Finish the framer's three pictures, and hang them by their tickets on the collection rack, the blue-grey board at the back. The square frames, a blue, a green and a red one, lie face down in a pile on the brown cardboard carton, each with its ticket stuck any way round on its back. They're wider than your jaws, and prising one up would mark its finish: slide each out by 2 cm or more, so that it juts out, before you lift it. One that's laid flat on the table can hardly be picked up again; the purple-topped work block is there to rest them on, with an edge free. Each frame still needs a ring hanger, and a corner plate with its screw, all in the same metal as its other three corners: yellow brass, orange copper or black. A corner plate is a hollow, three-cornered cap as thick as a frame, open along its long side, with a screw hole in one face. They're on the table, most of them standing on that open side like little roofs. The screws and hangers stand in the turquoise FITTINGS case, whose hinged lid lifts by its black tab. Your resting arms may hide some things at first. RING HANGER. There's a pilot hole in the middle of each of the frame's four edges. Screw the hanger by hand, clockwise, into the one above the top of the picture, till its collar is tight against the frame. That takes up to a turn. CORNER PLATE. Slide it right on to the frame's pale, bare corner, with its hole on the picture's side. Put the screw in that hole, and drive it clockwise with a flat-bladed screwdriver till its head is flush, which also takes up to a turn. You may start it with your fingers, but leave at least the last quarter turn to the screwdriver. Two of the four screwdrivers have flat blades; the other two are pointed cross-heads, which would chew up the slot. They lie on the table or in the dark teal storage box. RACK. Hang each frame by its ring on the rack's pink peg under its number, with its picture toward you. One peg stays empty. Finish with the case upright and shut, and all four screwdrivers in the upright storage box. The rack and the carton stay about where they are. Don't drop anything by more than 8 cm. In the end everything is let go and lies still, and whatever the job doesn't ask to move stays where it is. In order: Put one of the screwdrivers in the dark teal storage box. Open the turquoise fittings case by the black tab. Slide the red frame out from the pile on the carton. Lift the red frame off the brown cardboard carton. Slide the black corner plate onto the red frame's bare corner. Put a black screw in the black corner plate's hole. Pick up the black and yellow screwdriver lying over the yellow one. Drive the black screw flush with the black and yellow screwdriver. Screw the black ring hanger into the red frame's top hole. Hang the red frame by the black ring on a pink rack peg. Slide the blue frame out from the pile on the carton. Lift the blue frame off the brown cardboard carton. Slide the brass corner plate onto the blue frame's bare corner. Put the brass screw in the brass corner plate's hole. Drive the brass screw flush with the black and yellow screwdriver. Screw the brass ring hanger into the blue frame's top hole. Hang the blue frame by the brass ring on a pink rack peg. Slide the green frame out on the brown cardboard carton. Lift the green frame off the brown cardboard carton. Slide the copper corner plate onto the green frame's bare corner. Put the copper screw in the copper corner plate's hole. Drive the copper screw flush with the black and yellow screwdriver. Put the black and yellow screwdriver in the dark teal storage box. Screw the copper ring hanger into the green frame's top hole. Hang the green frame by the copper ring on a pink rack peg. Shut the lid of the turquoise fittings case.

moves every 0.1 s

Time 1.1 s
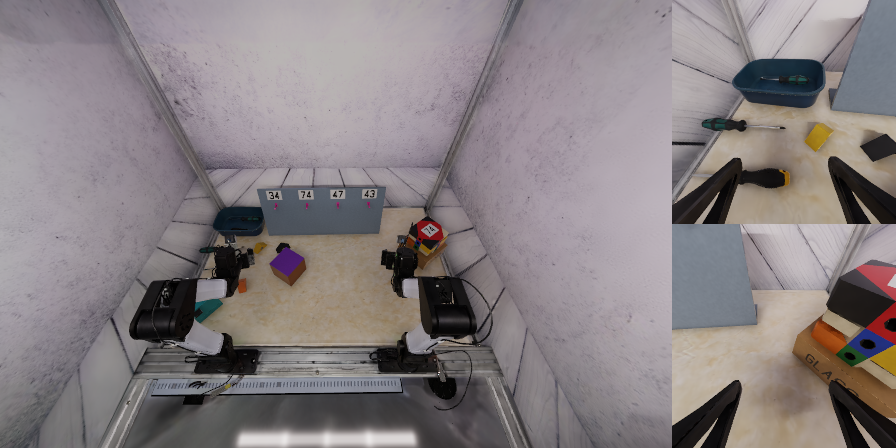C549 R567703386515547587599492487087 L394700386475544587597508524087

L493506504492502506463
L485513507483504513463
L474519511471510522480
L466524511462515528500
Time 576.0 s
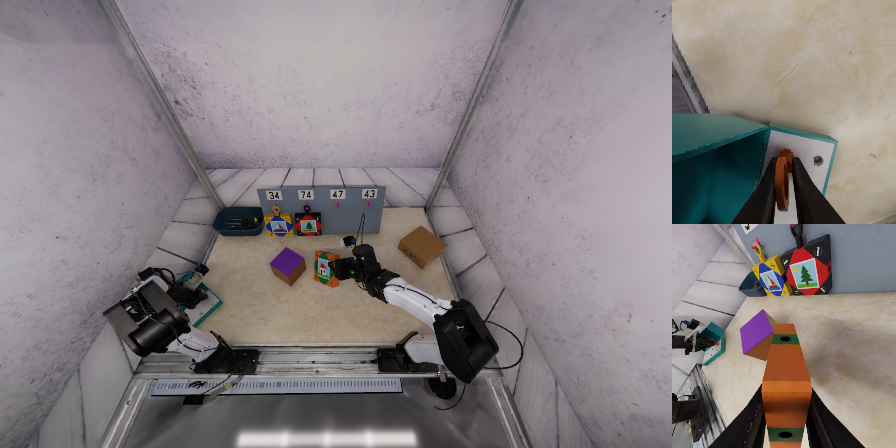C549 R497685360434552554575549545030 L369714342514592537592502461012

L502477497498500499490
L503470496498500498490
L504460496
L504454496
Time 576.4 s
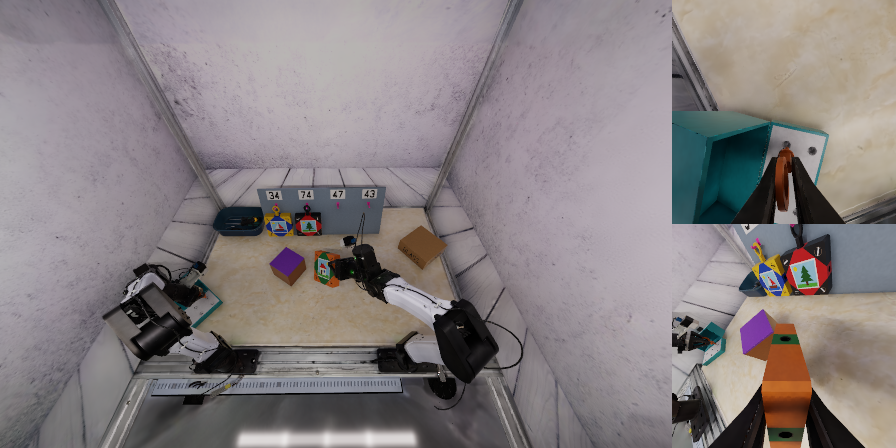C549 R497685360434552554575549545030 L368707341514592536592501461012

L501456499500500500490
L499460501501500501490
L501474500
L502484499
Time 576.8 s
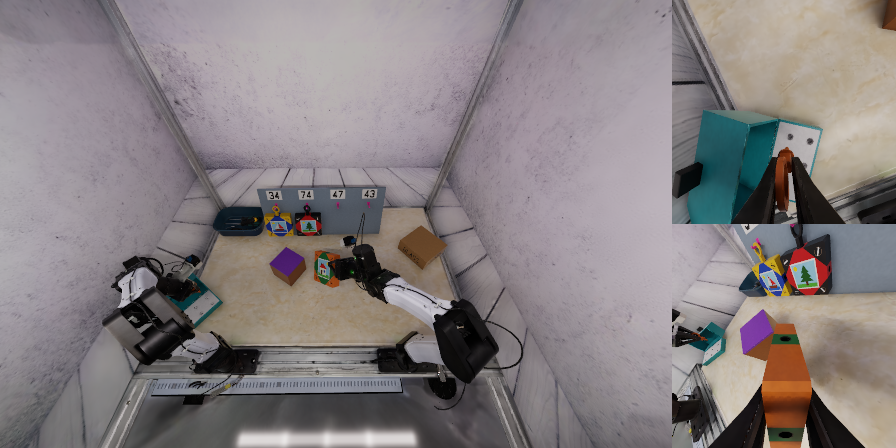C549 R497685360434552554575549545030 L367698342513592536592503461012

L503489499
L501489500
L500489501
L500489501
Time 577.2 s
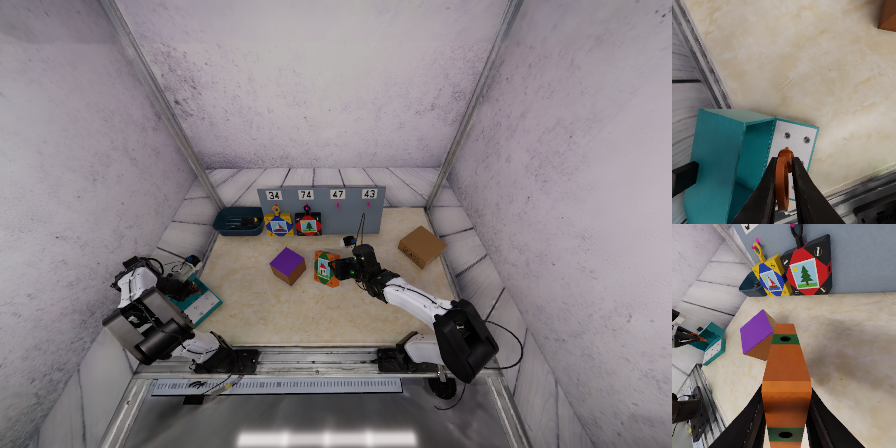C549 R497685360434552554575549545030 L368698341514592536592501461012

L500490502
L500493501
L501496501
L501499500
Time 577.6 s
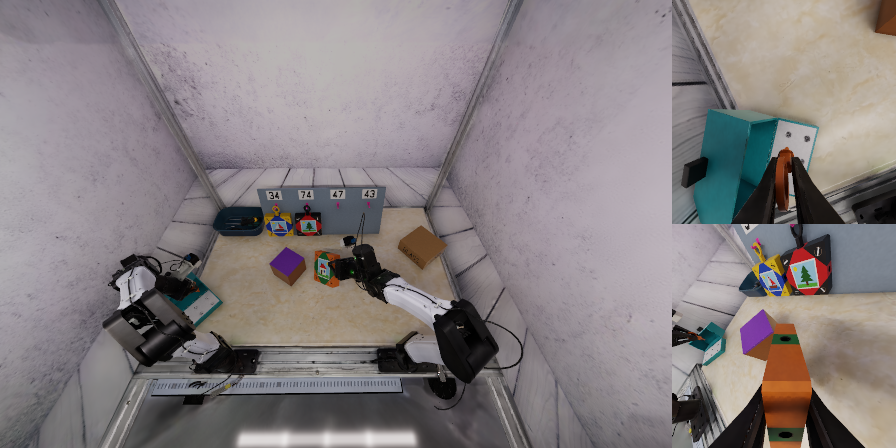C549 R497685360434552554575549545030 L368696342513592536592502461012

hold
hold
hold
R499498504508496493490 L504497510500493497490
R499496507516492487490 L509495520500485493490
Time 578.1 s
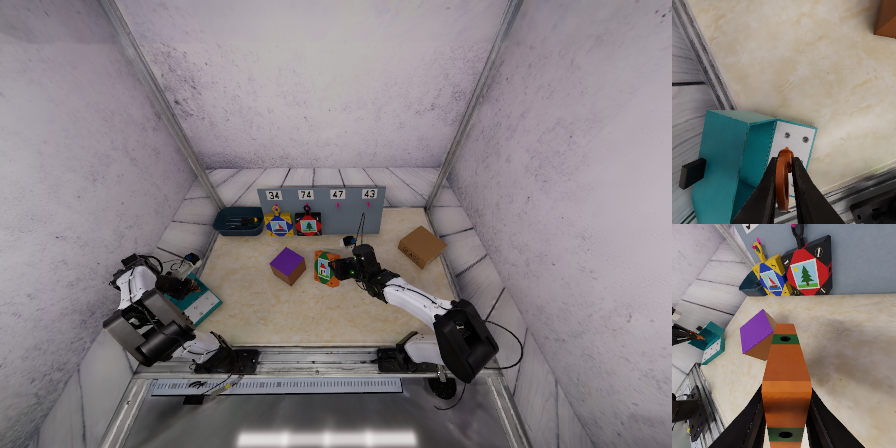C549 R497685360434552554575547547030 L369695343514592536593501462012

R499493511524487480490 L521489537499472487490
R498489515530484475490 L529486549498460481490
R497487517531483474490 L540483556497452475490
R497489516531483473490 L544482557496446472490
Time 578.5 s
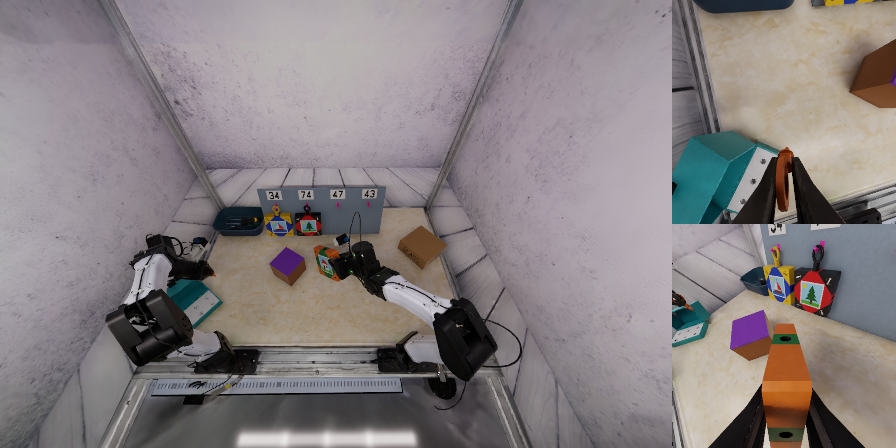C549 R497682364436550558573517566030 L382689357518590539598485490012

R497493514528484473490 L552484554494447469490
R498495513527485473490 L558484552493448468490
R497494513525486474490 L563484546491451467490
R496494512525486475490 L567482542490453467490
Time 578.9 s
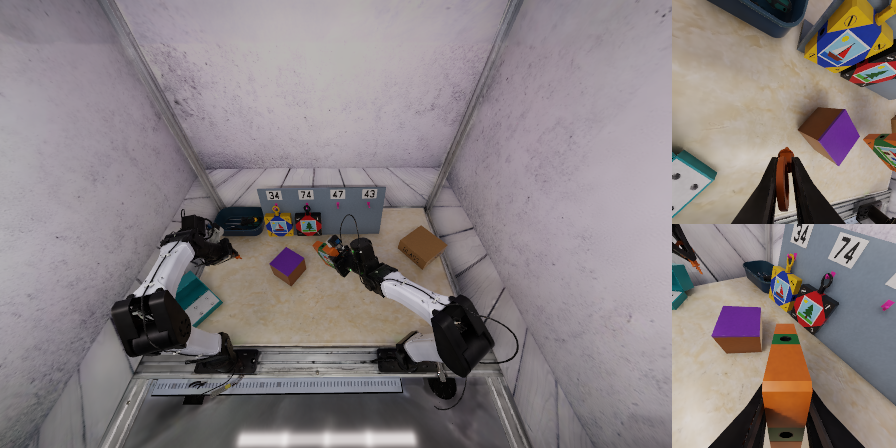C549 R497680367439549562563482576030 L405683370527587542586458530012

R496493511523487475490 L570482535489456467490
R496494511523487476490 L573481530487458467490
R496493511522487476490 L575482522485460467490
R496494511521488476490 L576481518483461467490
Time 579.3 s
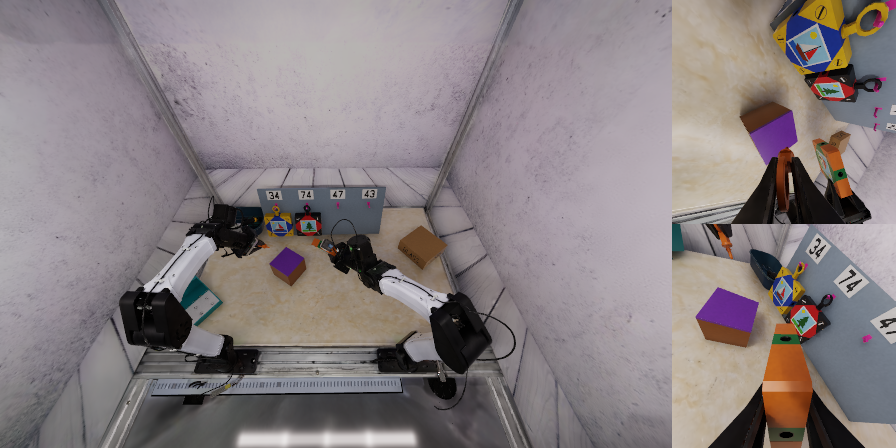C549 R496677370441548565546454576030 L432676375540582542555442560012

R496494511520488477490 L577482511481464468490
R496494510520489478490 L577482506480466468490
R496495509517490480490 L569484501481472473490
R496496509514492482490 L562486498482476477490
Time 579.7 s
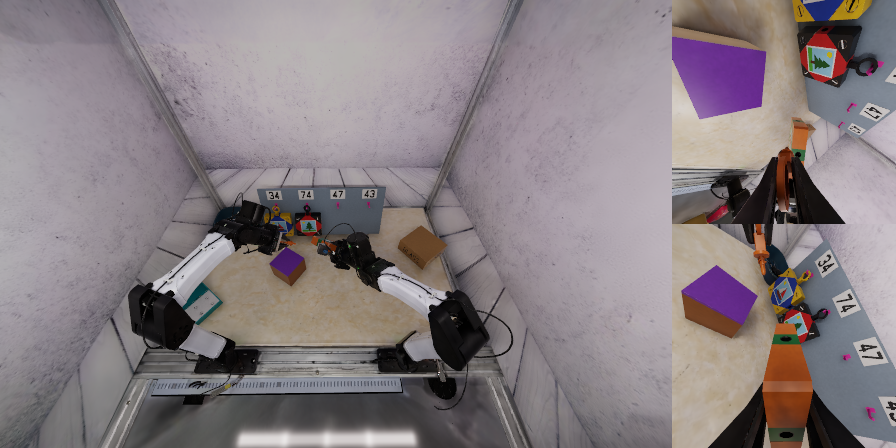C549 R496675372443547567528434570030 L458669372552576538522445580012

R495496508511494487490 L546490500487483483490
R496497506508496490490 L535494501491488488490
R496500504504497493490 L518500506495491493490
R496500503502498495490 L509501510498493496490
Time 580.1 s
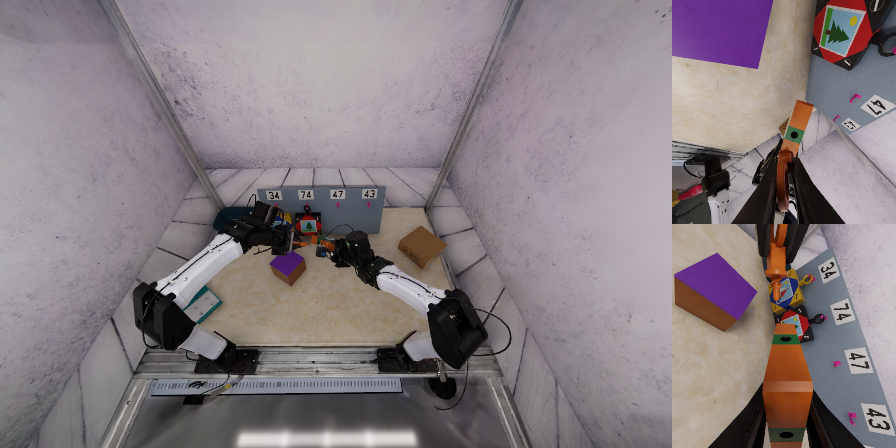C549 R496675374444546568519427565030 L469666369558574535509451587012

R496500503501499497490 L503502513500495498490
R497500502 L502503513501496499490
R497501502 L502503512501497500490
R497501502 L502504512
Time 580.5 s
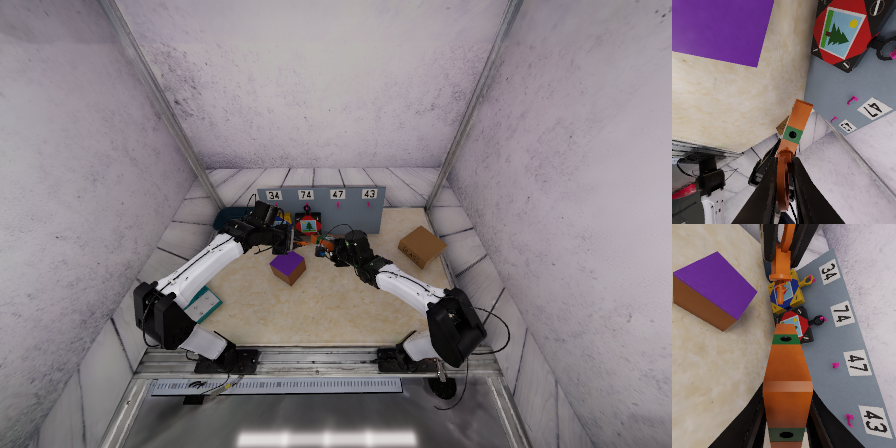C549 R495674374444547568518426565030 L469666370558573536506452588012

R499501501 L502503511
L501502507
L500500504
hold
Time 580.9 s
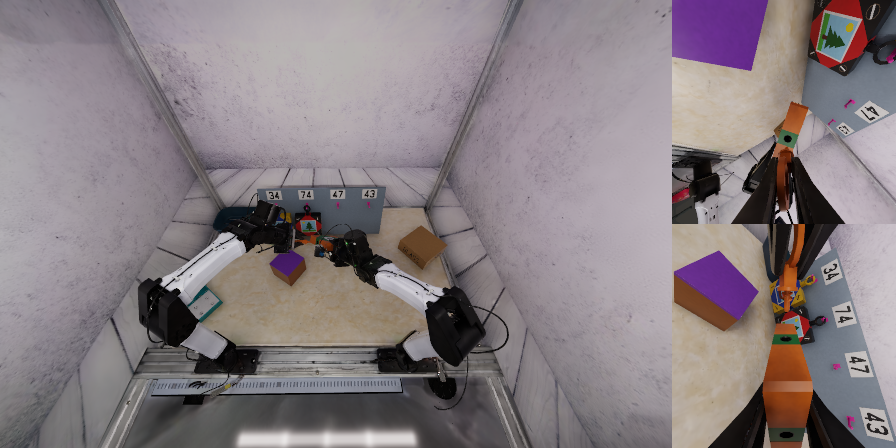C549 R495675374444547568517426565030 L469667372557573538505451587012

hold
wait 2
L505503501
L509505503500499500490
L511507504
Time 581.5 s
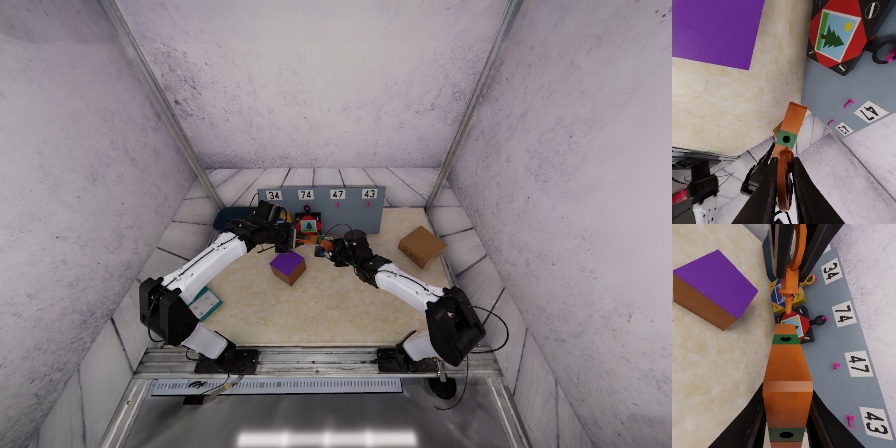C549 R495675374444547568517426565030 L471667373557573538505451587012

L510506504
L508506503
L507506503499499499490
L508506502
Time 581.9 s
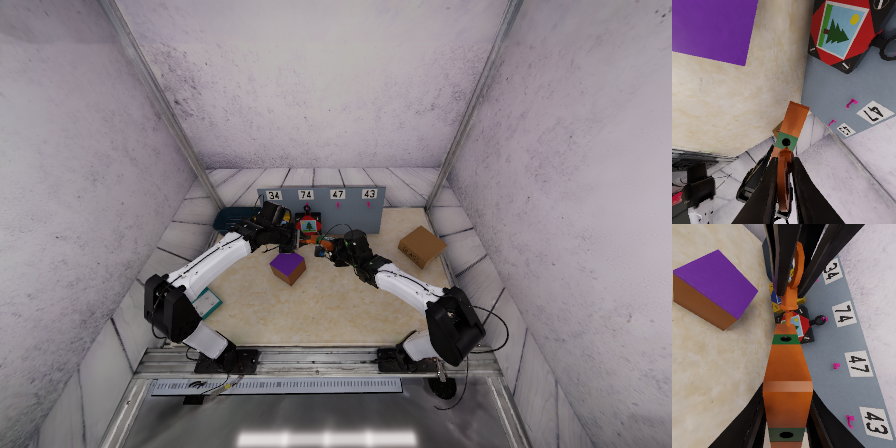C549 R495675374444547568517426565030 L473669373557573538504451587012

L509507502
L508507501
L506506500
L503504500
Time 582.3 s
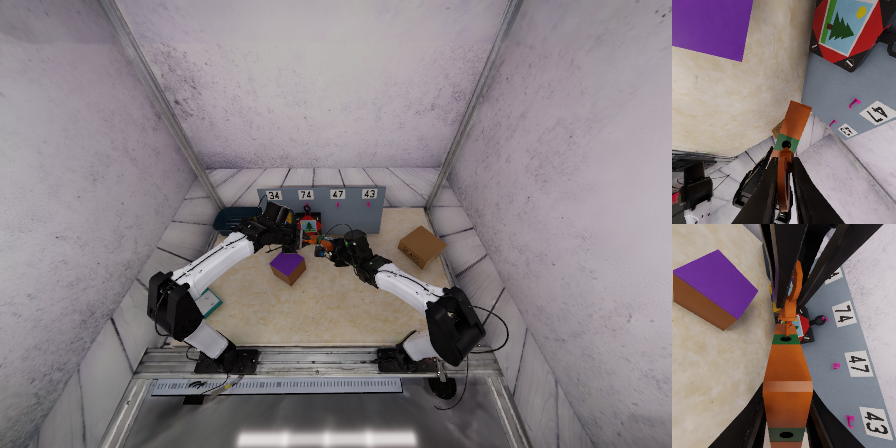C549 R495675374444547568517426565030 L475670374558572538503451587012

L501504499
L501504499
L501504499
L501504498
L501504498
L500504499
L500504499
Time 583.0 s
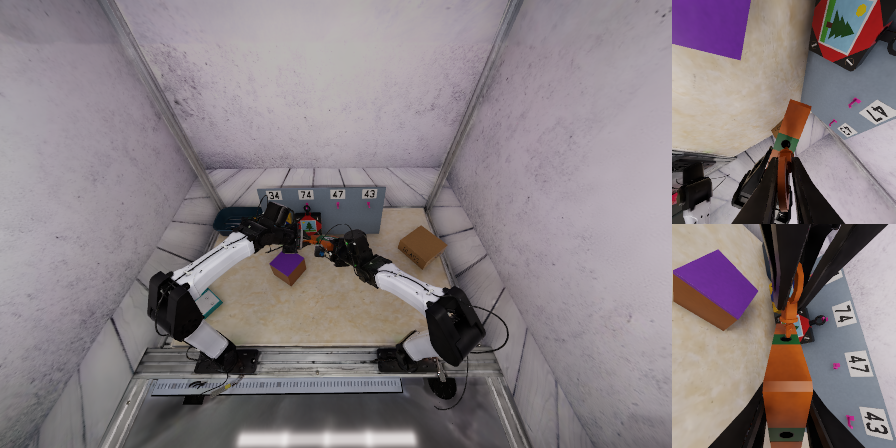C549 R495675374444547568517426565030 L476670374558572538503451587012

L500504499
L499503499
L499503499
L499502499
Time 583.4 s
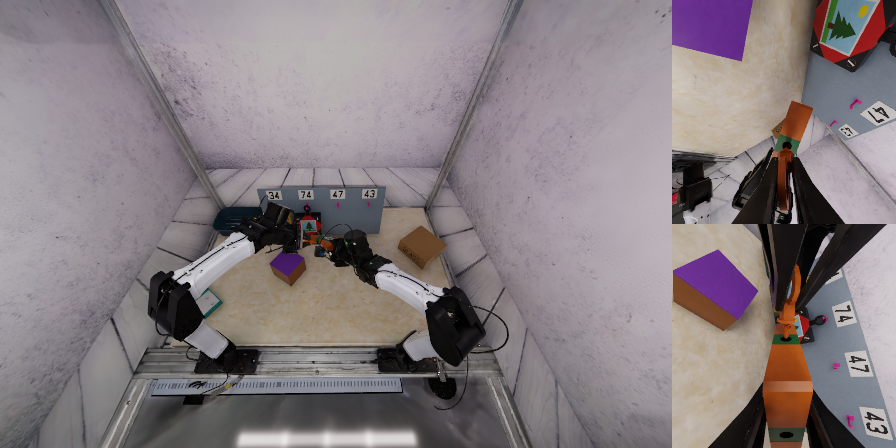C549 R495675374444547568517426565030 L476670374558573538503452588012

hold
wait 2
L502501500
L503502502499501501490
L505503503
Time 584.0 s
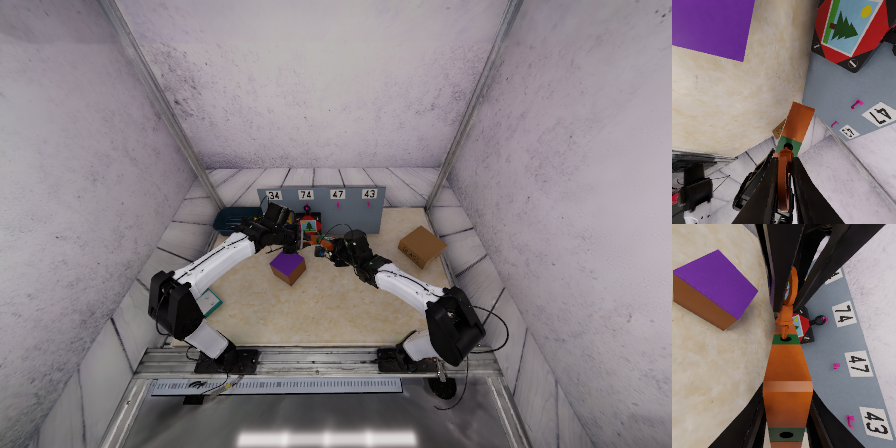C549 R495675374444548568517426565030 L476671374557573537504452588012

L507503503
R499498500 L507500503
R498497500 L508499503500501500490
R497496500 L506499503
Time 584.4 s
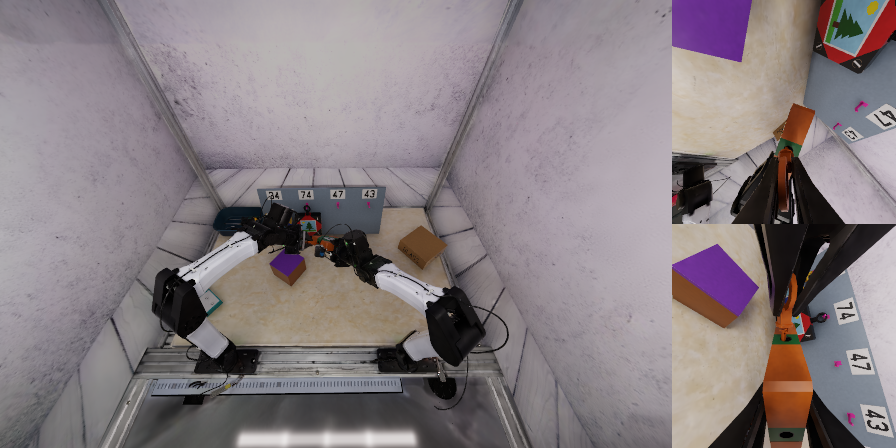C549 R496676374446549568517427566030 L477673375557574537505453588012

R497496500 L505499503
R497496500 L502497501
R498497501 L501497501
R499497501 L501496501
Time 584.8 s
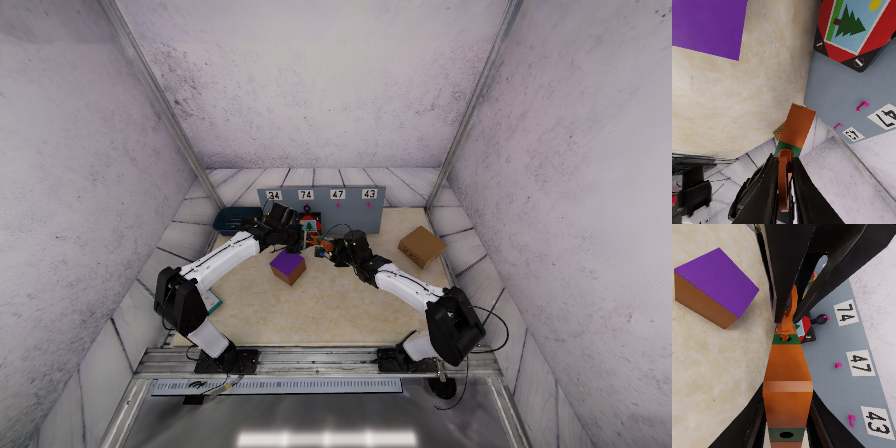C549 R495675374445548568517427566030 L478673375557574536505453588012

R499497501 L501497501
R499497501 L501497501
hold
hold
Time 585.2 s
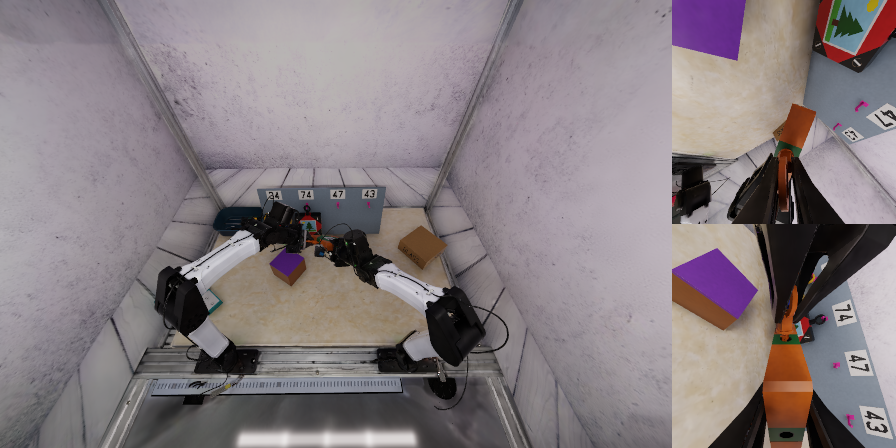C549 R495675374445548568517426565030 L478672375557574536505453588011

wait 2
L503501500
L506502501
L508503502
L510505502
L509504501506505502490
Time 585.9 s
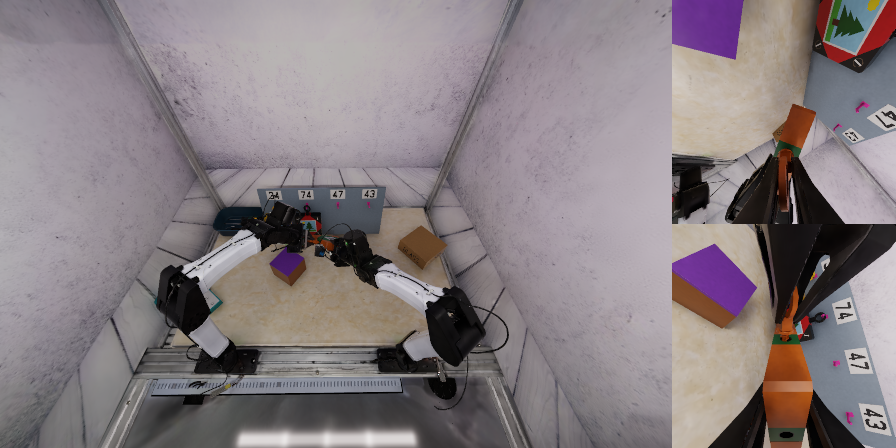C549 R496675374446548569517426565030 L479673376556574537505453588011

R497498499 L508503501513509505490
R497497499 L507502501520513507490
R496497499 L505502501526516509490
R495496499501498502490 L502500500530518511490
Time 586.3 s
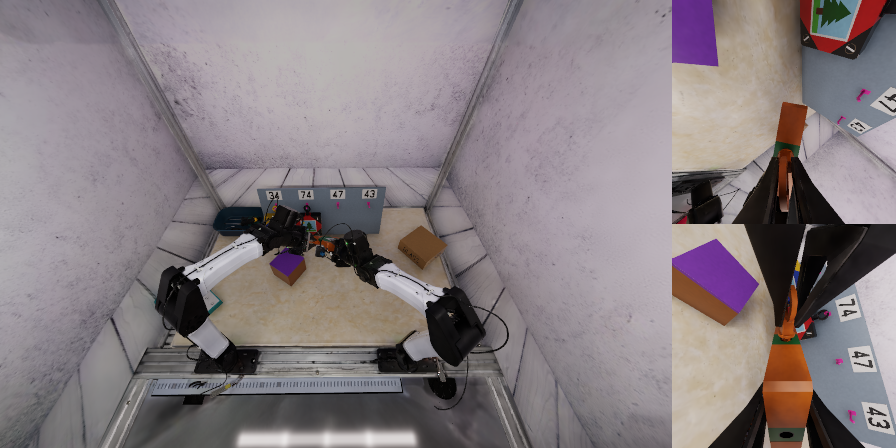C549 R497676374447550569517427566030 L480674376556572542517440579011

R495494500502498502490 L501498501534520513490
R495494500502498502490 L502497501538522515490
R495494500502498502490 L502497501542525517490
R495494500502498502490 L502497501551530521490
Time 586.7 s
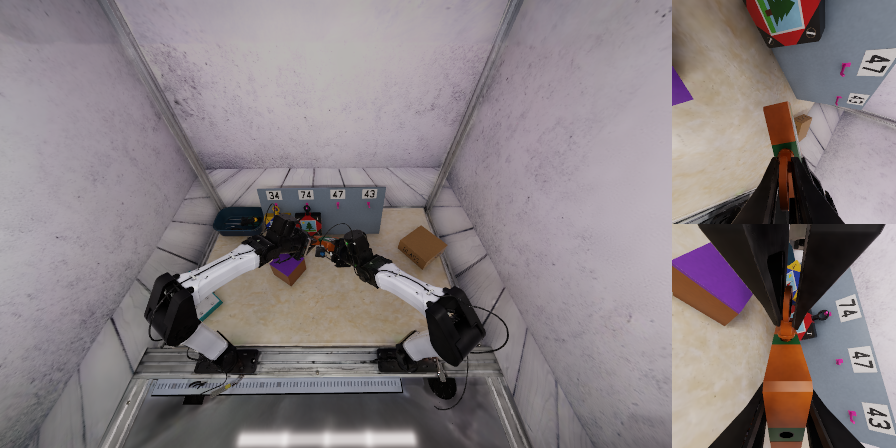C549 R496676374447550568517427566030 L480674376557562554539422549011

R495494500502498502490 L502496501558534524490
R496494500502498502490 L503496501564537526490
R496494500502499502490 L504495501567538528490
R497493500502499502490 L504495501569539529490
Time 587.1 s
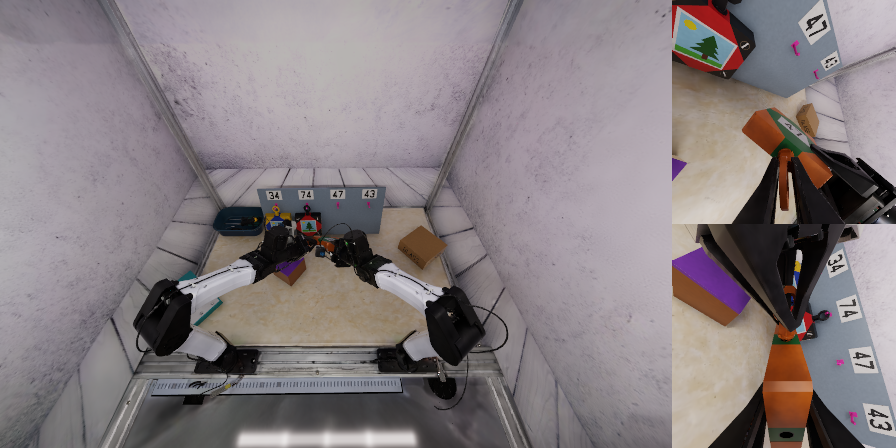C549 R496676374446550568517427566030 L480674377566542562562423485011

R497494500502499502490 L505495500570539529490
R497496499 L505497498570539530490
R498498498 L507500496570540530490
R498501496 L506502494551530522490
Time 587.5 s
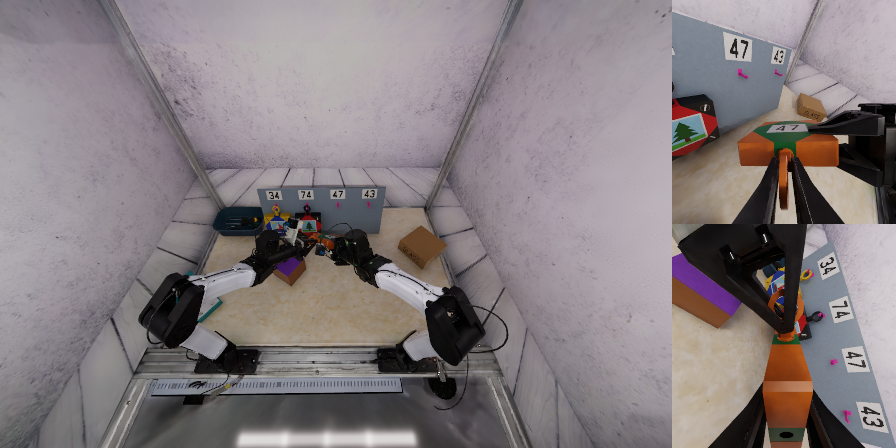C549 R496674376447547570519425564030 L481672379581522555559468426011

R497502495 L505503492533519515490
R497503495498497499490 L502505493518509508490
R497504494498497499490 L501506493510505505490
R497504494498498499490 L502507494506504503490
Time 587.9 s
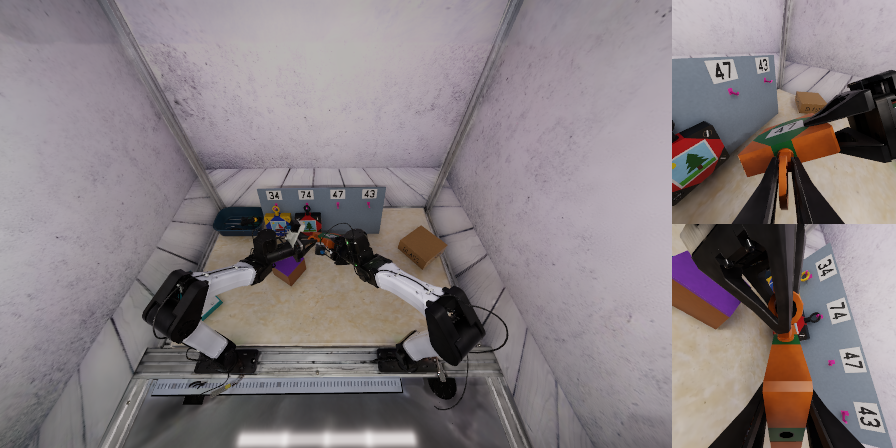C549 R496674376446546571519425563030 L481671379584518551554488417011

R498505494497498499490 L502507494504503503490
R498505495497498499490 L502507495502503502490
R498504495 L502506495501502502490
R498503496 L502506496
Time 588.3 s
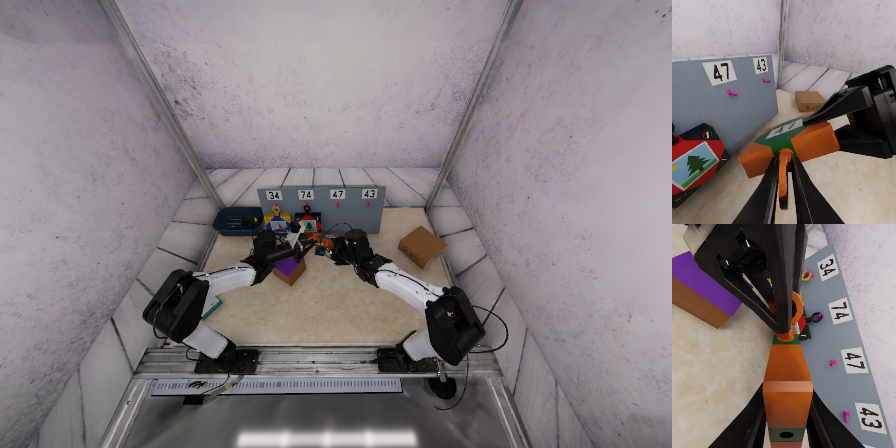C549 R496674376446547570518425564030 L481671379584518551553491416011

R498503496 L502505496
R498503496 L502505496
R498503496 L502505496
R498503496 L502505496
R498503496 L502505496
R498503496 L502505496
R498503496 L502505496
R498503496 L502505496
R498503496 L502505496
R498503496 L502507496517511508490
R498503496 L502508497534521515490
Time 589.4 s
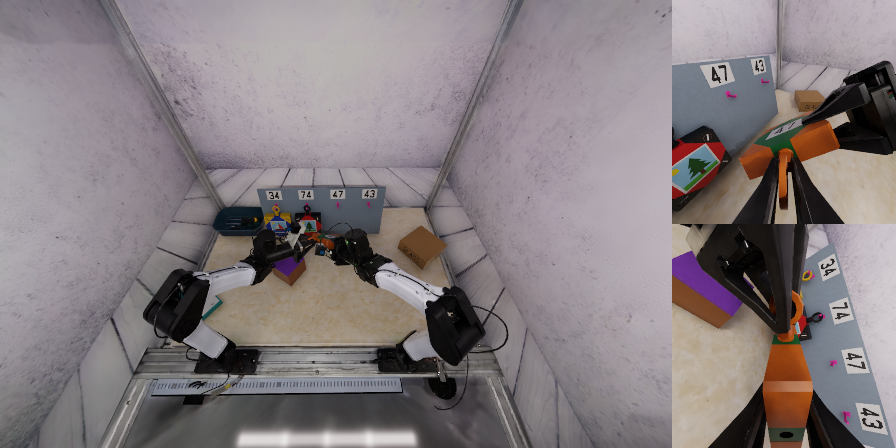C549 R496675375446548570518426565030 L481672378586517548549498413011

R498502497 L503509498549530520490
R498500498 L503507499556533523490
R498498499 L503505499559534523490
R497497499 L502505498561533524490
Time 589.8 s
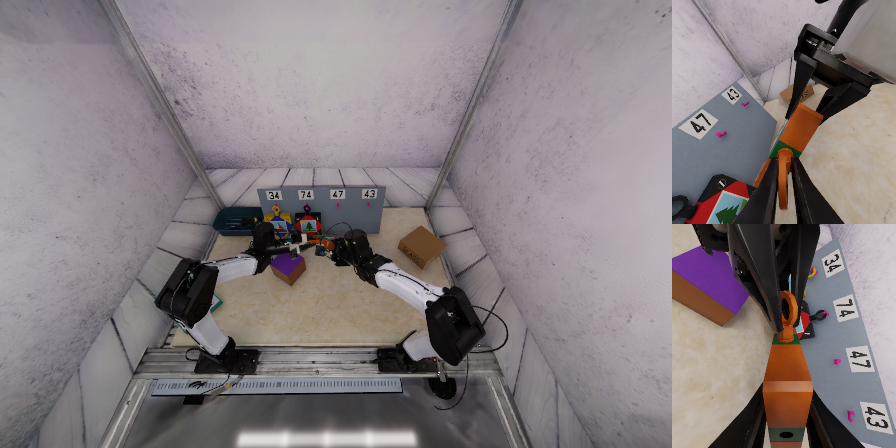C549 R496676375447549569518427566030 L482673378596517524513550414011

R497497499 L502505498561533524490
R497498498 L501506498562533524490
R497499498 L501507497546524518490
R497500497 L501508497532516512490
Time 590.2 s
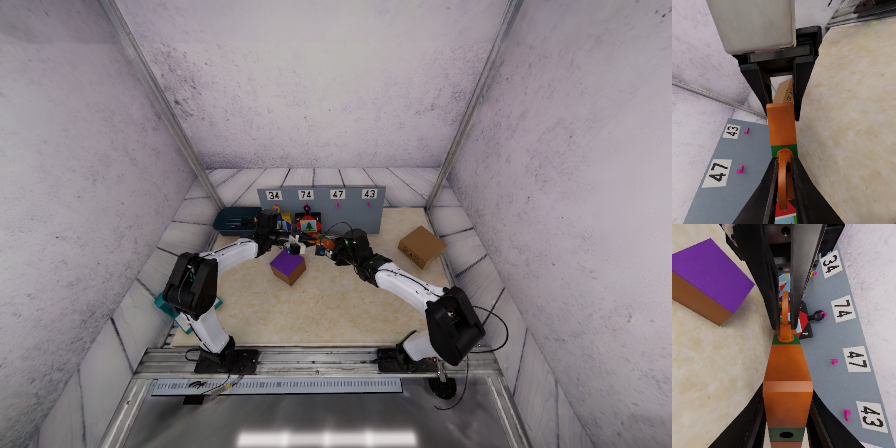C549 R497675375447548570517425564030 L482672378596526507481582446011

R496500497 L501507497521509507490
R497500497 L501507498513504504490
R497499498500499503490 L502506500509502503490
R498498499500500503490 L502504501507502502490
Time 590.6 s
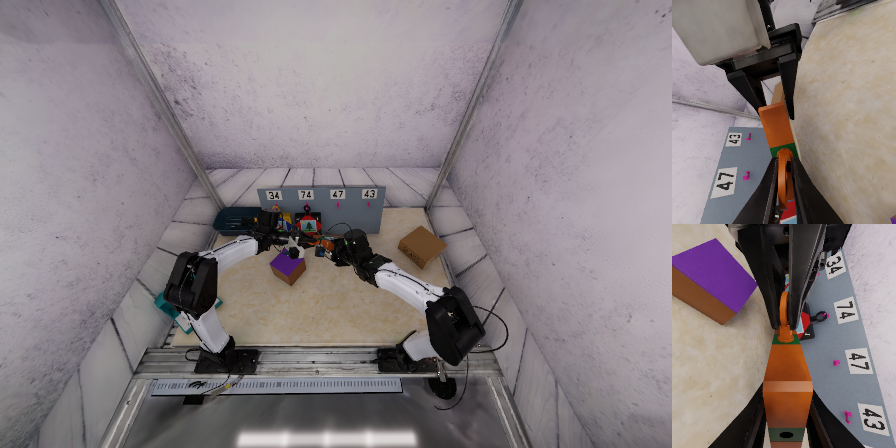C549 R496676375447549569515426565030 L482673377596529505476586455011

R498498500500500503490 L502504502507501502490
R498498500500500503490 L502504502507501502490
R498498500 L503504502507501501490
R498498500 L503504502507501501490
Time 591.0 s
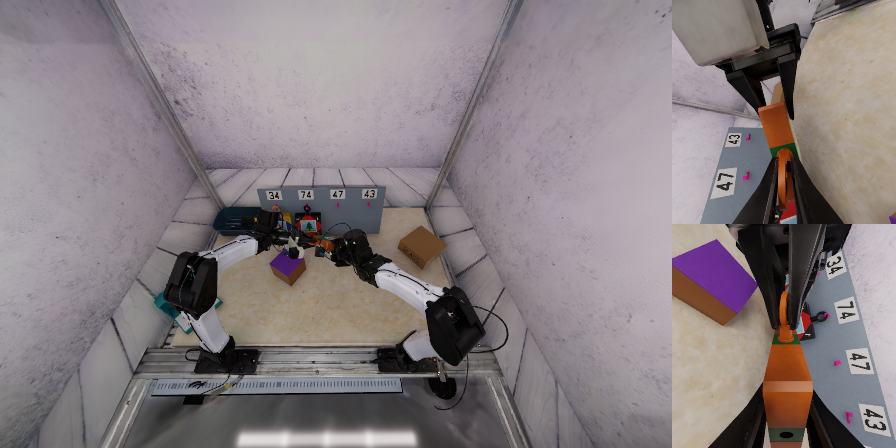C549 R496676375447550569516426566030 L482673377595529505476586455011

R498498500 L502503502507501501490
R498497500 L503503502506501501490
R498497500 L503503502506501501490
R499497500 L503503503507501501490
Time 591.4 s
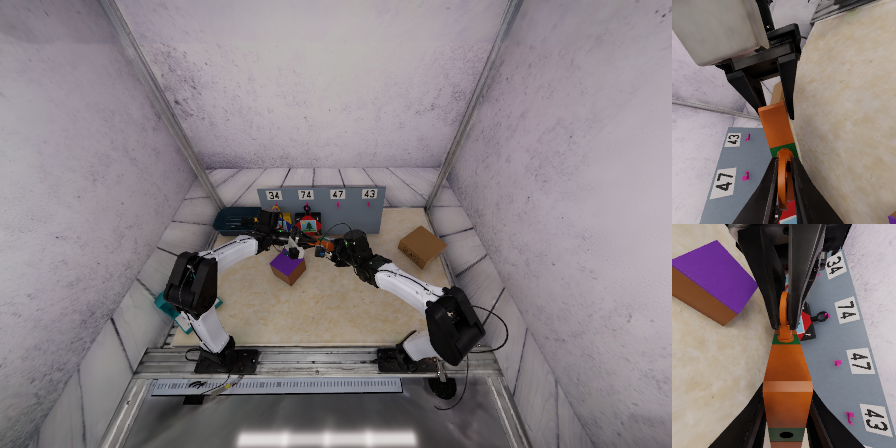C549 R496676374446549568516426566030 L482673377595530505475586455011

R499497501 L503503503507501501490
R499496501 L503502503507501501490
R499496501 L503502503507501501490
R499496501 L503502503507501501490
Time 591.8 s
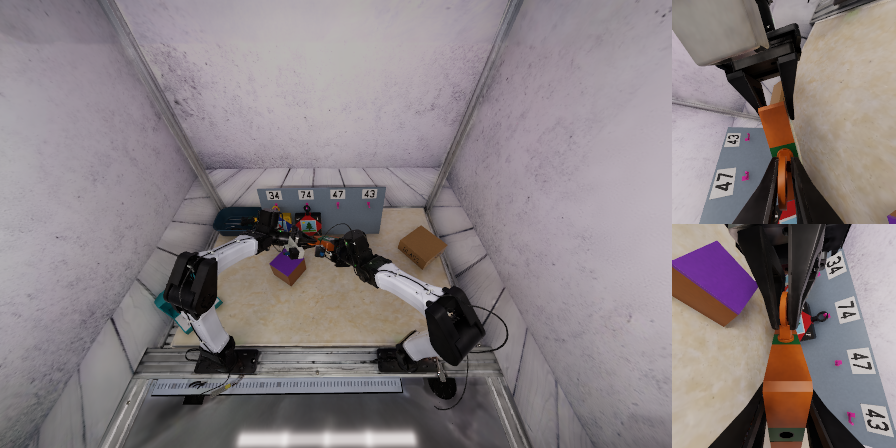C549 R496676374446549568516427566030 L481673377595530505475586455011

R499496501 L503502503507501501520
R499496501 L503502503507501501520
R499497501 L503503503506500501516
R506500504503502496490 L502505501
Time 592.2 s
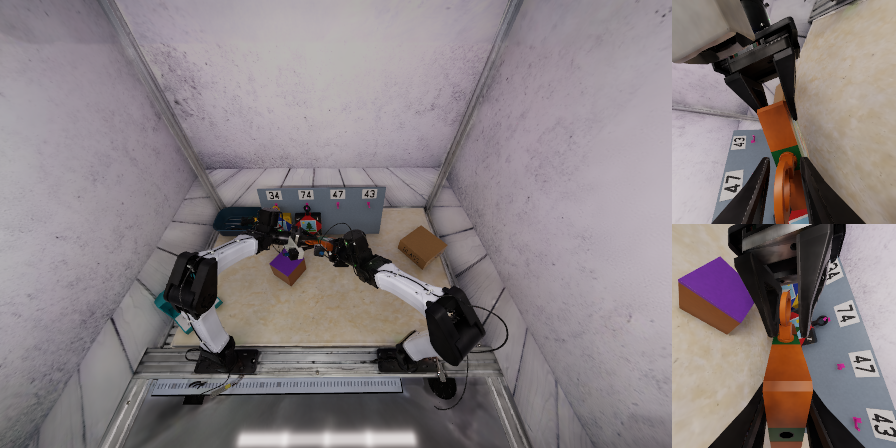C549 R494675374443548567520429568030 L482672377596529505475589462029

R505500504504501496490 L502506501
R505500504504501495490 L502506501
R505501504504501495490 L502506501498498502500
R505501504504501495490 L502507501498498502500
R505501503504501495490 L502507500498498502500
R505501503504501495490 L502507501498498502500
R505501504504501495490 L502507500498498502500
R505501503504501495490 L502507500497498502500
R505501503504501495490 L502507500497498502500
R505501504504501495490 L502507500497498502500
R505501504504501495490 L502507500498498502500
R505501503504501495490 L502507501498498502500
R505501503504501495490 L502507500497498502500
R505501504504501495490 L502507500497498501500
R505501504504501495490 L502507500497498501500
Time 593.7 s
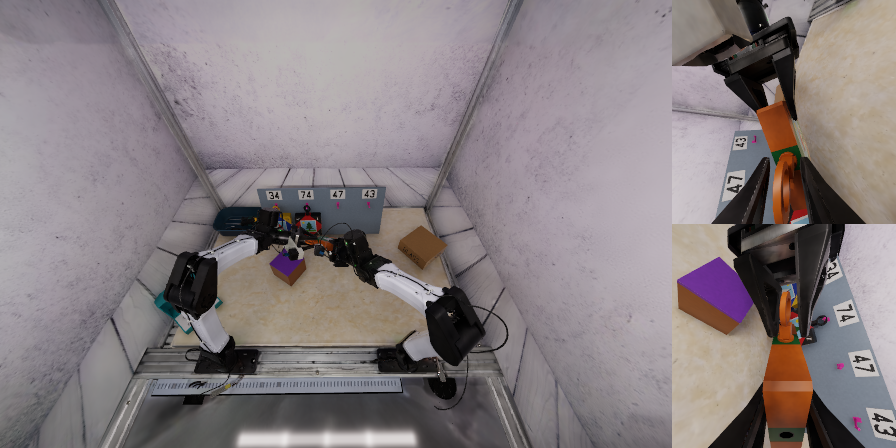C549 R494675374443547567520429567030 L482672377596528505475590464030

R505501503504501495490 L493505499497499502500
R505501503503501495490 L484503497497499502500
R505502503503501495490 L475502496496499502500
R506502504503501495490 L469500494494498503500
